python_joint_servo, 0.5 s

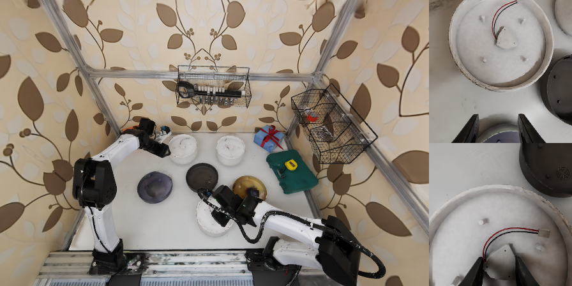R joints 52 67 36 -30 0 0, 171 -86 89, 30 39 -87, 79 -61 0, 35. L joints -10 115 96 -45 17 16, 471 174 133, 36 -35 -86, -52 -84 13, 44. Camera -117 -52 863, 66 -3 -75, -3 -100 2
right.servo_j([0.905, 1.174, 0.635, -0.519, 0.004, -0.005])
right.gripper.move(0.035)
left.servo_j([-0.175, 2.007, 1.677, -0.785, 0.291, 0.279])
left.gripper.move(0.044)

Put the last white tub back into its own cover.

right.servo_j([0.892, 1.136, 0.614, -0.579, 0.002, -0.014])
right.gripper.move(0.054)
left.servo_j([-0.040, 1.821, 1.376, -1.051, 0.023, -0.001])
left.gripper.move(0.031)
